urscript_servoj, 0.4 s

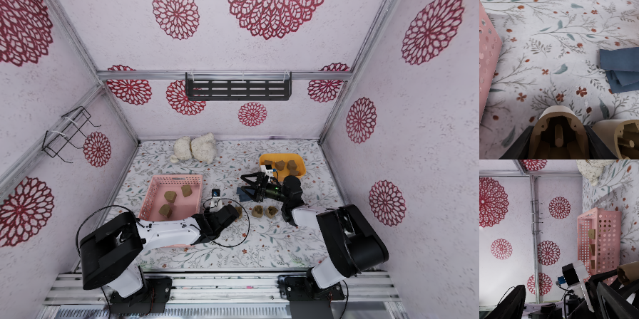R joints 16 95 33 61 -53 91, 329 -64 195, 34 94 -1, -1 -1 -100, 71. L joints -57 100 49 -8 -36 -48, 287 41 49, 73 -4 -68, -1 -100 5, 45. Camera -52 -41 799, 64 -1 -77, -1 -100 0
servoj([0.2852, 1.6543, 0.5785, 1.0623, -0.9304, 1.5902]) # right
rq_move(47) # right
servoj([-0.9963, 1.7533, 0.8568, -0.1338, -0.6233, -0.8430]) # left
rq_move(125) # left

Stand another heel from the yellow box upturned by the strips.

servoj([0.2841, 1.6568, 0.5764, 1.0706, -0.9300, 1.5888]) # right
rq_move(46) # right
servoj([-1.0083, 1.8110, 0.8581, -0.1150, -0.6554, -0.8344]) # left
rq_move(167) # left
